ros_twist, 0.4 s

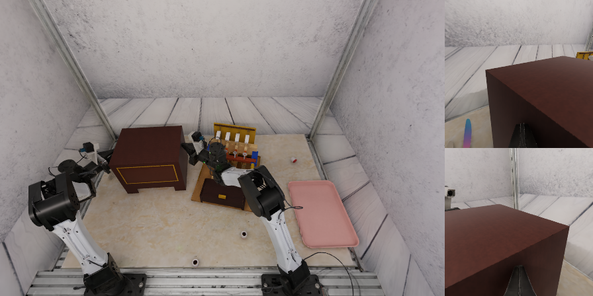R 495 104 203, 51 86 6, 86 -50 -4, 0. L 472 403 191, 81 -59 5, -59 -81 5, 0. Camera -129 -73 881, 67 1 -74, 0 -100 -1

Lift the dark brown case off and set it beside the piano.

right_twist: {linear: {x: 0.003, y: -0.027, z: 0.023}, angular: {x: 0.02, y: -0.03, z: -0.01}}
right_gripper: {position: 0.000}
left_twist: {linear: {x: 0.003, y: 0.025, z: 0.015}, angular: {x: 0.01, y: -0.02, z: 0.03}}
left_gripper: {position: 0.000}
